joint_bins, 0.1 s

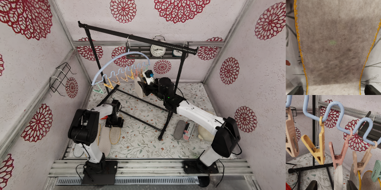R joints 40 95 80 10 -3 -6, 398 52 372, 72 68 -8, 69 -71 12, 38. L joints -11 102 56 -48 0 -9, 268 252 17, -5 1 -100, -5 -100 0, 74. Camera -121 49 865, 64 0 -77, -1 -100 0

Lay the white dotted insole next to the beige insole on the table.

128 128 128 128 128 128 101 128 119 128 131 131 128 199
